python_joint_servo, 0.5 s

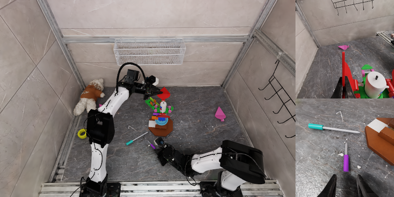R joints 67 94 25 31 21 15, 203 4 42, 63 53 -58, 65 -76 1, 34. L joints -18 123 112 -28 69 48, 444 -10 275, -4 -97 -22, -98 8 -17, 2. Camera -122 67 897, 64 -1 -77, -1 -100 0
right.servo_j([1.174, 1.643, 0.431, 0.536, 0.368, 0.269])
right.gripper.move(0.034)
left.servo_j([-0.322, 2.148, 1.951, -0.490, 1.204, 0.837])
left.gripper.move(0.002)

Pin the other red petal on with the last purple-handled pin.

right.servo_j([1.171, 1.643, 0.448, 0.536, 0.380, 0.278])
left.servo_j([-0.322, 2.152, 1.951, -0.490, 1.204, 0.837])
left.gripper.move(0.000)
